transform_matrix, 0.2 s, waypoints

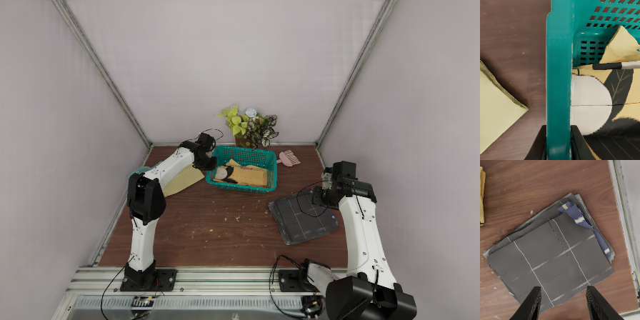R 253 -382 179, 35 -9 -93, -26 -97 0, 45. L 483 104 99, 33 -12 -94, -13 -99 8, 19. Camera -54 -64 798, 65 1 -76, 0 -100 -1
right matrix: 0.901 -0.257 0.350 0.253 -0.241 -0.966 -0.089 -0.382 0.361 -0.004 -0.933 0.179; gripper: 0.045
left matrix: 0.935 -0.129 0.329 0.483 -0.094 -0.988 -0.121 0.104 0.341 0.082 -0.937 0.099; gripper: 0.019

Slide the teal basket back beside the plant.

right matrix: 0.900 -0.259 0.350 0.253 -0.243 -0.966 -0.089 -0.382 0.361 -0.004 -0.932 0.179; gripper: 0.046
left matrix: 0.939 -0.086 0.334 0.452 -0.054 -0.993 -0.105 0.097 0.340 0.081 -0.937 0.094; gripper: 0.000
